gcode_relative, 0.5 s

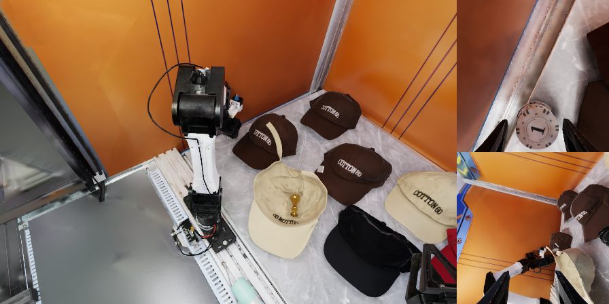R 220 -70 265, 64 76 4, 21 -12 -97, 45. L 239 557 22, 35 15 -92, 41 -91 1, 59. Camera -129 0 700, 35 54 -77, 83 -55 0

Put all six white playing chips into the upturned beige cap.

T1 G91 G1 X0.0 Y0.0 Z0.0 A0.0 B0.0 C0.0 S45.5
T2 G91 G1 X-0.6 Y-0.4 Z-6.1
